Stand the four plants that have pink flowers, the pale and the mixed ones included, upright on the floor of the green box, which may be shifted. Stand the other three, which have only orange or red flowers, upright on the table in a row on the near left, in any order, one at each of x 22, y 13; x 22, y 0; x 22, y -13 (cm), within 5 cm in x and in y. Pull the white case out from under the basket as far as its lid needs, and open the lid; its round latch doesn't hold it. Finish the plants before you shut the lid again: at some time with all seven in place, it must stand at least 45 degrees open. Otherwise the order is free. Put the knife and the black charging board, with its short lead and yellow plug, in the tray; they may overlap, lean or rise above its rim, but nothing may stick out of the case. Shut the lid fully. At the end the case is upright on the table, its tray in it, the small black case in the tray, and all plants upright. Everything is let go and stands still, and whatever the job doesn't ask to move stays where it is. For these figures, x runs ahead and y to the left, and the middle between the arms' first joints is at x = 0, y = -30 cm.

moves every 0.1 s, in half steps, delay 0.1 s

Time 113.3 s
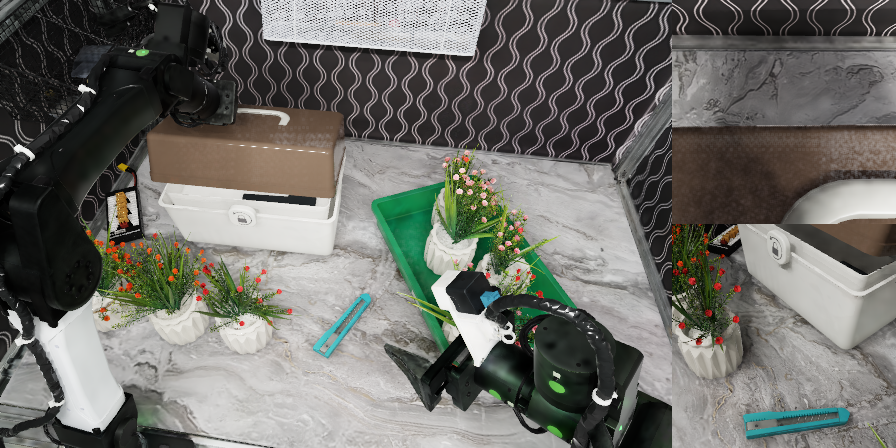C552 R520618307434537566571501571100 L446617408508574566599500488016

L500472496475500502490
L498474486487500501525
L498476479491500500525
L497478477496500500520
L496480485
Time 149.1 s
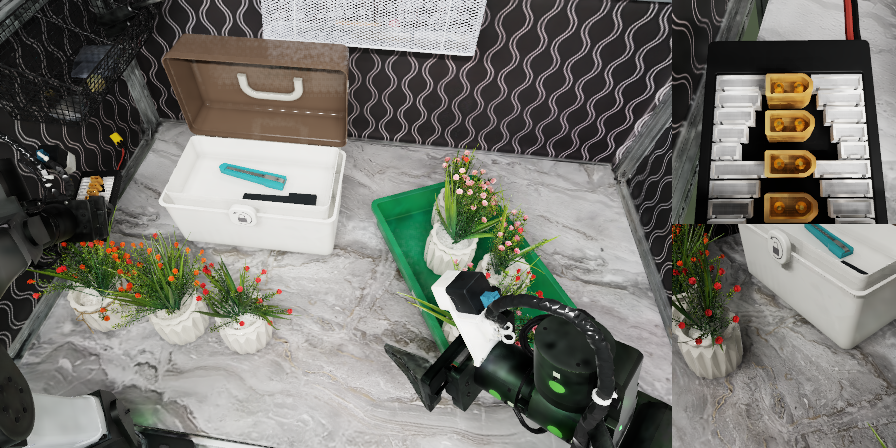C552 R520618307434537566571501571100 L390641369498563577600499503066

L587440462509564504490
L588430473510564507490
L591426488511564509490
L596430495510564513490
L602440501507562514490
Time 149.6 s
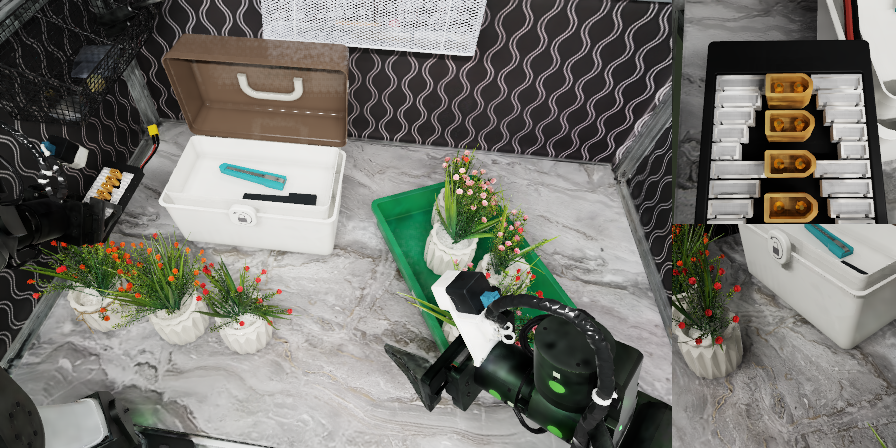C552 R520618307434537566571501571100 L401631365522561576595504470066

L602452506502560514490
L597464512501554513490
L592468514500550515490
L589470517500548515490
L585468520501546518490
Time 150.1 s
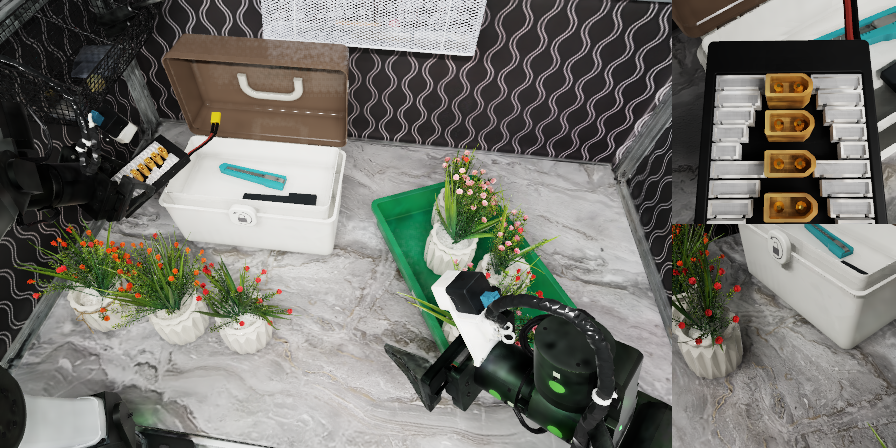C552 R520618307434537566571501571100 L419622370540563567578516439066

L580472522500546520490
L577476523499546522490
L573480523499548522490
L572484521497548521490
L566490518497550521490
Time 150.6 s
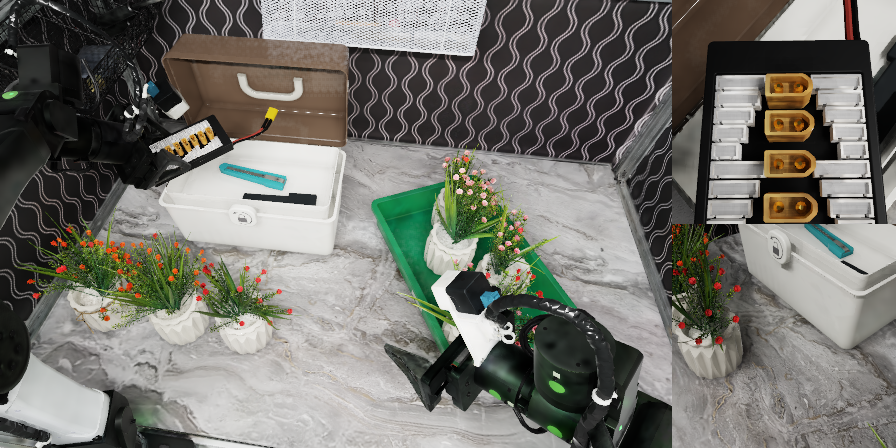C552 R520618307434537566571501571100 L434616379550567554553526419066

L561496516496552520490
L545508511492550518490
L534520508490550517490
L519538502485550515490
L511552500483550514490
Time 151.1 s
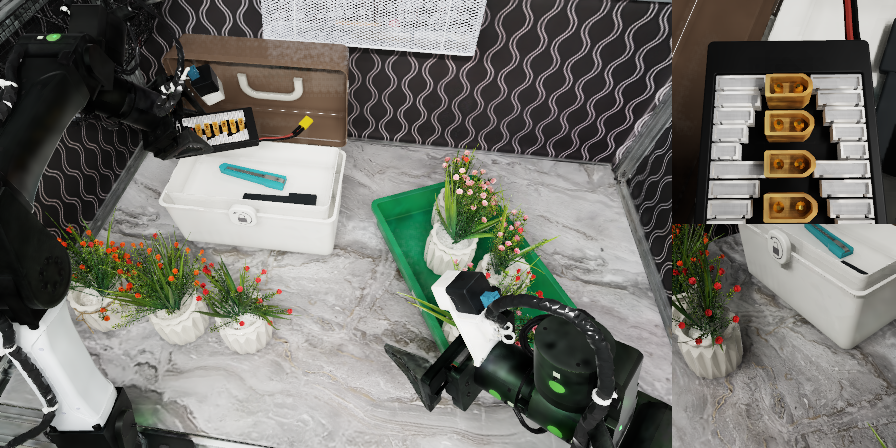C552 R520618307434537566571501571100 L442616390555574539523532408066

L508566497482544512490
L510576491482536507490
L511570485486524502490
L512560488489516500490
L512546488493510497490
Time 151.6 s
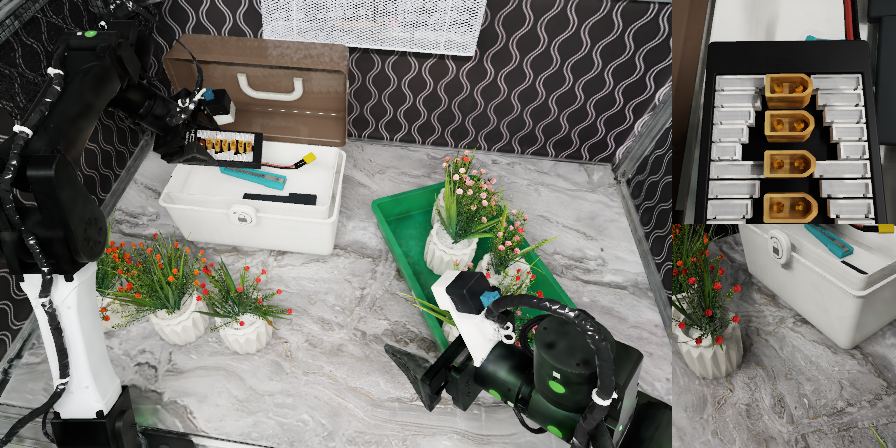C552 R520618307434537566571501571100 L442630395555581523501526404066

L512544492495506498490
L512540492493504495490
L512532492493504495490
L512520492493502495490
L513514486493502495490
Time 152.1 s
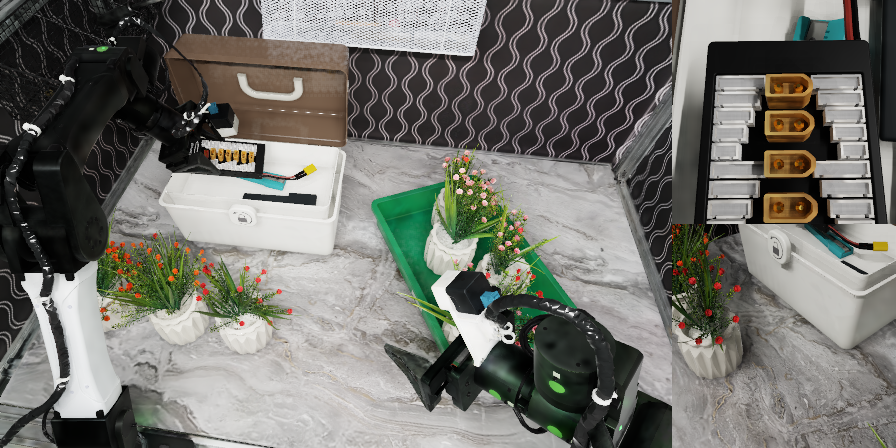C552 R520618307434537566571501571100 L442636396555581522499527404066

L513512481491502496514
L512510479491502496514
L512506479491502496513
L512506479491502496500
L512504479491502496500
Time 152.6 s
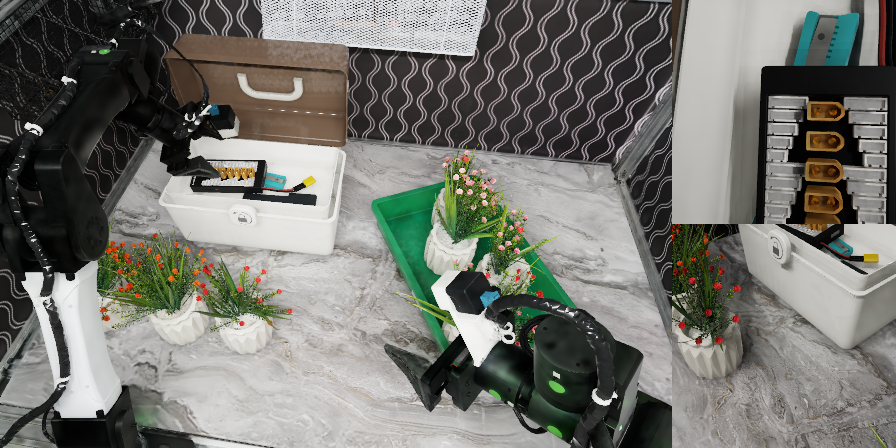C552 R520618307434537566571501571100 L442637397555581523499528404079

L511502481491502496500
L507492484493502495500
L504486486
L501468487
L499452488
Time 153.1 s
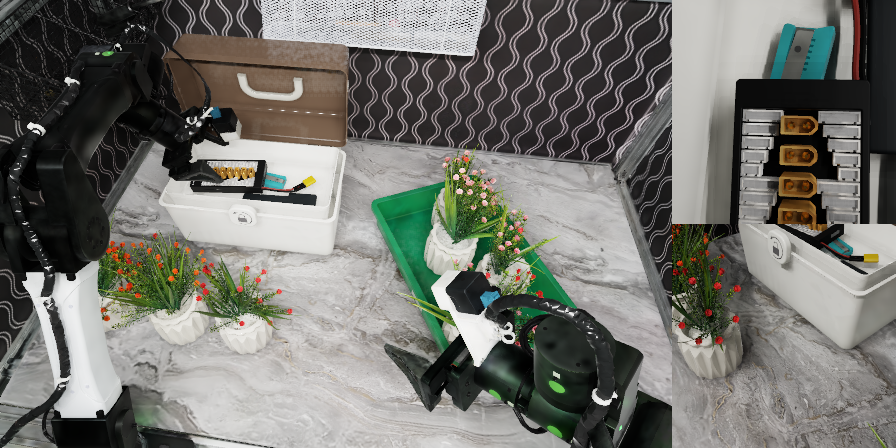C552 R520618307434537566571501571100 L444638394556581518498523403079

L497436488
L496432485
L497444483
L497454483
L499468487
